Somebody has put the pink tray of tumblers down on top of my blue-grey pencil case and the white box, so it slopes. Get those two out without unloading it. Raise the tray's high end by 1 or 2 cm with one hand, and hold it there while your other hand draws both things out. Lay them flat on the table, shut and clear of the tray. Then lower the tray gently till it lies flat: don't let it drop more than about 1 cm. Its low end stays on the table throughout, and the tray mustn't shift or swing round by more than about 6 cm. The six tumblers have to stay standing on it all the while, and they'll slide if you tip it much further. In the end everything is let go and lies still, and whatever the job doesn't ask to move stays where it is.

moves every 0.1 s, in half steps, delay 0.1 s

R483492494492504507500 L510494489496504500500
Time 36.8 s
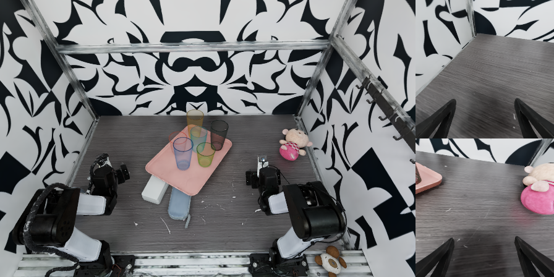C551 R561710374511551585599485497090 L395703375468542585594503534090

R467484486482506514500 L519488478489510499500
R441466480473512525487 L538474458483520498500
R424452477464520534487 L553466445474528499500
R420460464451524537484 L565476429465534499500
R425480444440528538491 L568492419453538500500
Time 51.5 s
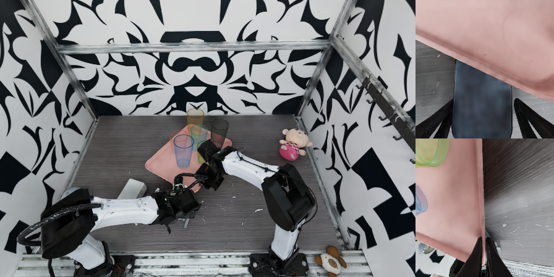C551 R494702352463593504577533445004 L472712336504586550600501491089

L495518491493506501500
L495514493495504502500
L497508496
L497506496497500501494
L496504498498500499494
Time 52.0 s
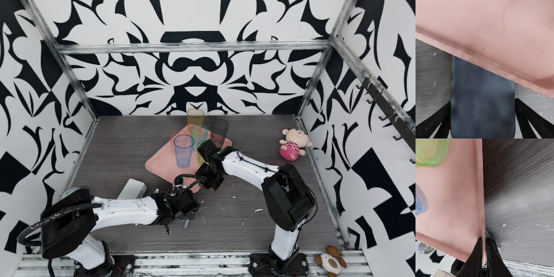C551 R494702352463593504577533445004 L472714335505587548599501488088

L498502499500500500488
L498500499500500500488
L476494484500500500488
L452490470500500500494
L413490445500500500494
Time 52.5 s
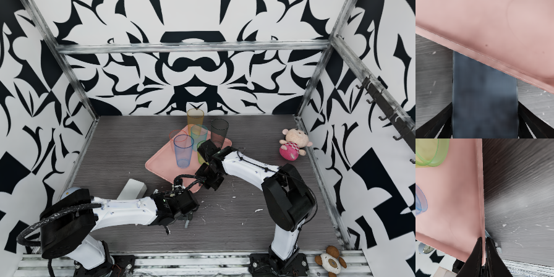C551 R494702352463593504577533445004 L472714335505588548599501488080

L390490429499500502494
L389490427502498501504
L400492432
L424494450
L439496466504494502500
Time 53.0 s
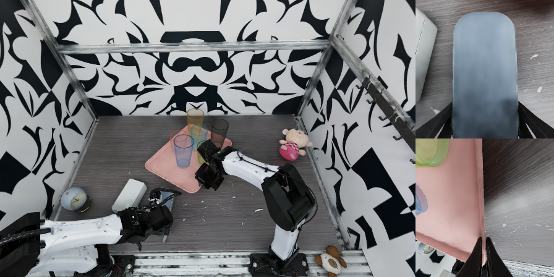C551 R494702352463593504577533445004 L450714321507588547599500487080

L463494484503494504500
L478494496503494504500
L487494500503494504500
L488494501504496502500
L490494502504496502500
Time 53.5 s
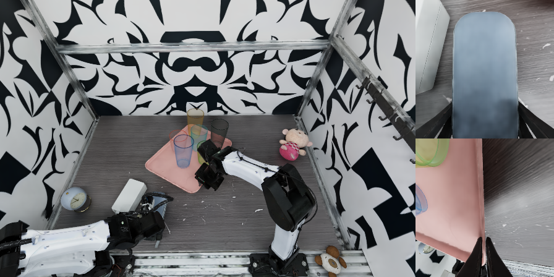C551 R494702352463593504577533445004 L445714318506588546599500487080

L490494502504496502500
L494496504504496500500
L496496505
L498496504
L501496503
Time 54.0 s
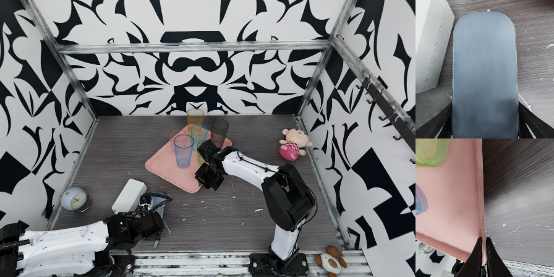C551 R494702352463593504577533445004 L444714318505588547599501489080

L503498504
hold
hold
R501502498 L502498501500500500514
R499504497 L502498501500500500510
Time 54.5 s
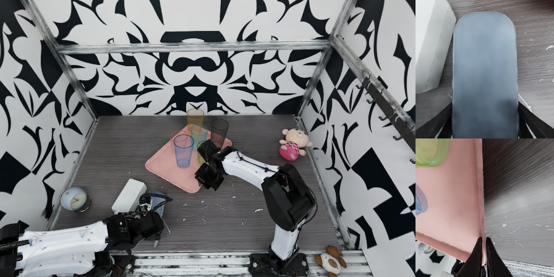C551 R494702352463593504577533445004 L444714318504588548599501489081

R499512497503500499500 L501470485500500500507
R500518496505500498500 L500444467
R500528496509502495500 L499410451
R498536495510502494500 L493392446
R496538494512502493500 L477412451497492505500
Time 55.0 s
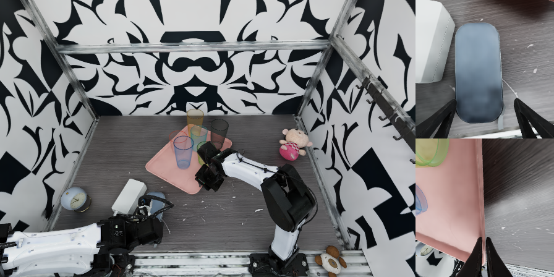C551 R494705352464593507577533446004 L447704313509586549599498485089

R494540495512502493500 L464436460497490512500
R495542496512502493500 L459468478497488512500
R495540496514502494500 L468482489497490510500
R496540498512504494500 L478492496497492507500
R496538500512504494500 L488490497
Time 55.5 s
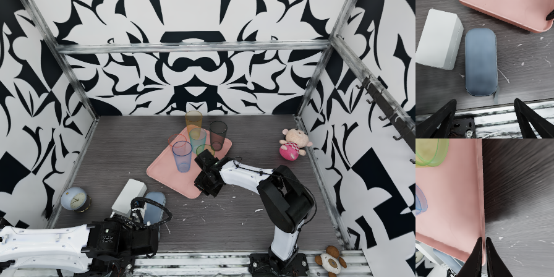C551 R494711350468594513579534449004 L444695308507587549599499488089

R495532502511504496500 L495490497
R495530502509504495500 L497490496
R494526504508504497500 L497492496
R495524506508504497500 L497498496
R495522506506502496500
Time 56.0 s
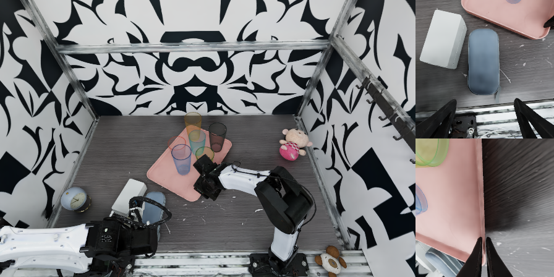C551 R494714349470594516580534450004 L444693307505587549599500490089

R497520507505502498500
R497520507505504498500
R497520507505502498500
R496518509505502498500
R496518509505504498500
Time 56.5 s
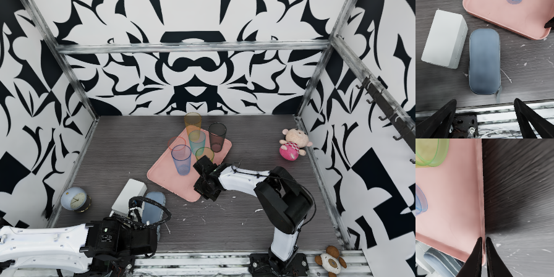C551 R494715349470594517580534451004 L443693307505587549599501490089

R495516506
R497512505
R498506504
hold
hold
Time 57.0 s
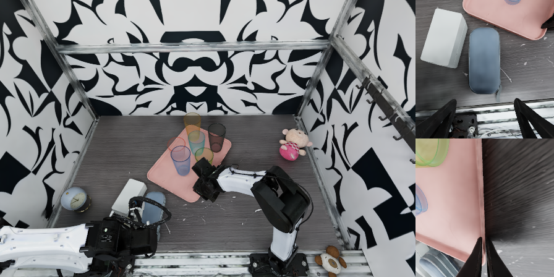C551 R494717350471594519580535451004 L443694307505587548599500490089

hold
hold
R501498503500502500514
R502498501500500500506
R507494495
R516494485494500495500
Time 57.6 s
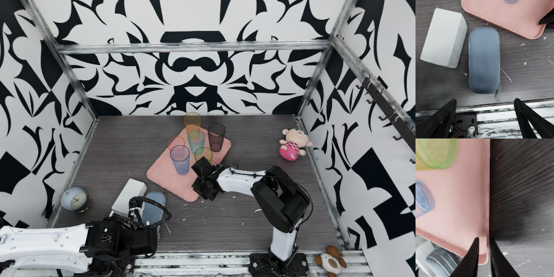C551 R492716351469592522579538452012 L443694307505587548599500490089

R522480482492500494506
R528466478492500494506
R534442470492500494514
R542432463491498491511
R549432457487498489520
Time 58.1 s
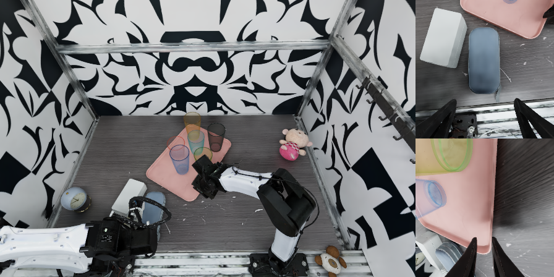C551 R491709352466590526577543453023 L443694307505587548599500490089

R556444452483498485515
R557472450480498482517
R553492450478498481510
R547510454478496481506
R542516458480496482500
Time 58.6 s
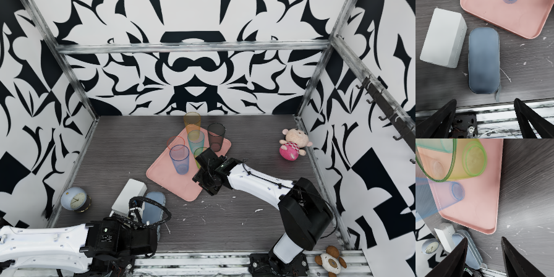C551 R494696351464589528576545453049 L443694307505587548599500490089

R535514464481496484500
R533512465483496485500
R532512466483496485500
R532512466485496486500
R531512468485496486500
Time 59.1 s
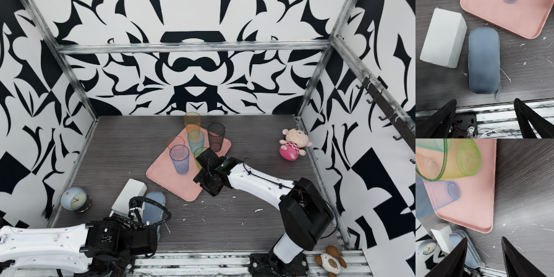C551 R496697350466591526577542452050 L443694307505587548599500490089

R525512472486496489500
R520510476489498490500
R515508483492500494500
R511506487495500496500
R505504494
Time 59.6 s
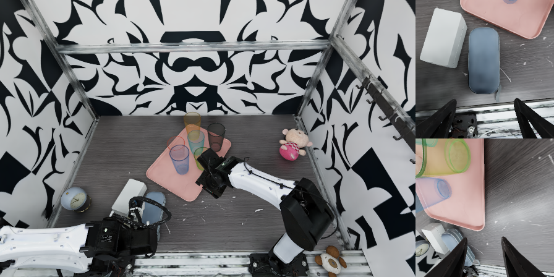C551 R498698347470593521580536451050 L443694307505587548599500490089

R502504496
R501504498
hold
R501504498
R499504497
R499504497
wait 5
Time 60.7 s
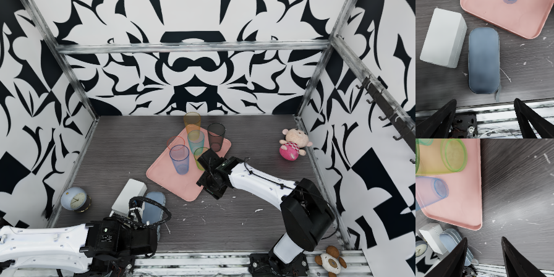C551 R499698346471594520580535451050 L443694307505587548599500490089

hold
hold
hold
hold
hold
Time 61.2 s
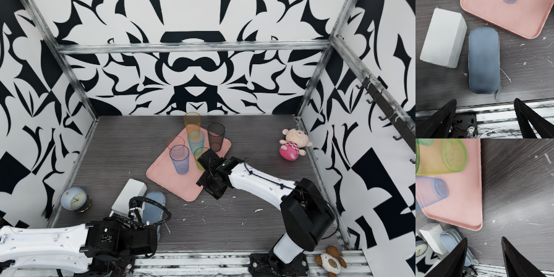C551 R499698346471594520580535451050 L443694307505587548599500490089

hold
hold
hold
hold
hold
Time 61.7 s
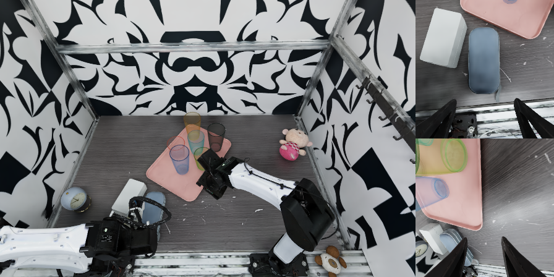C551 R499698346471594520580535451050 L443694307505587548599500490089

hold
hold
hold
hold
hold
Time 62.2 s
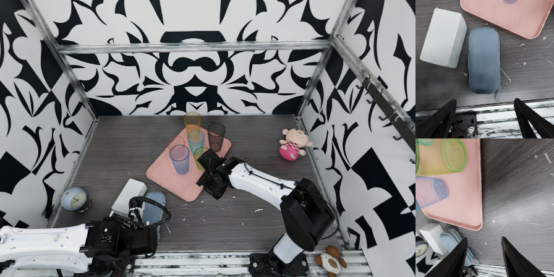C551 R499698346471594520580535451050 L443694307505587548599500490089

done
